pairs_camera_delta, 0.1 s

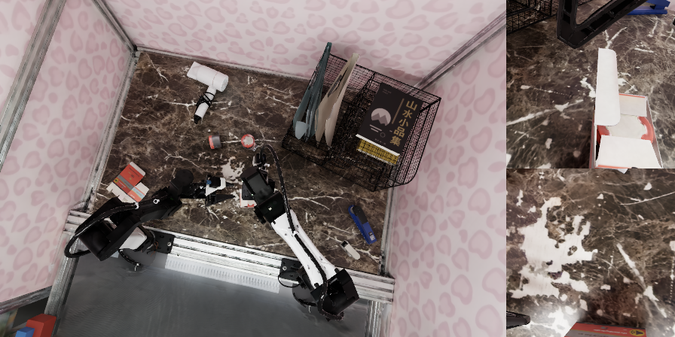R -1 50 948, -21 -23 95, 97 2 23, 0. L -80 81 991, 95 4 30, 7 94 -34, 36. Camera 1068, 0 -18 -98

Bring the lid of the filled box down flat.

L: position x=-11 y=-1 z=-3 rotation rx=+0.5 ry=+0.3 rz=-0.9 grip=+1
